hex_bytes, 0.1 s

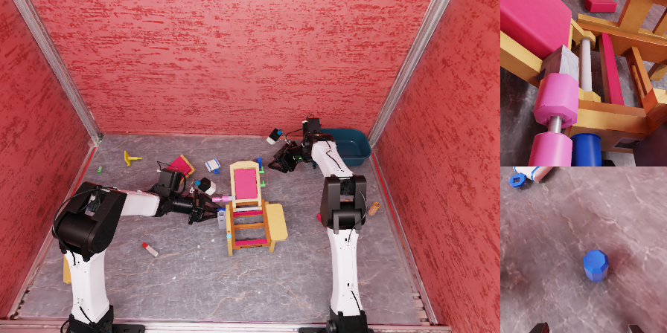R 107 803 681, -68 67 29, 45 7 89, 45. L -85 818 476, 93 36 1, 10 -24 -97, 18. Camera 872, 2 78 63, 100 -2 0

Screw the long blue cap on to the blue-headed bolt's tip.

7D98078417FD8177F87F8800800800800800800D90
